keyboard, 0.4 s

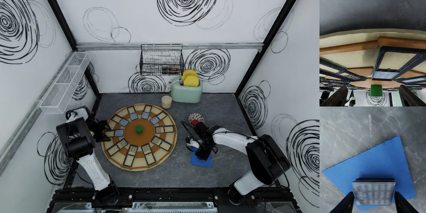R 250 854 343, 0 100 0, 55 0 83, 62. L -320 816 453, 48 88 6, -18 3 98, 74. Camera 885, 0 77 64, 100 0 0

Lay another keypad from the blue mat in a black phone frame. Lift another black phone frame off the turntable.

L> d3 r1 s51 q14
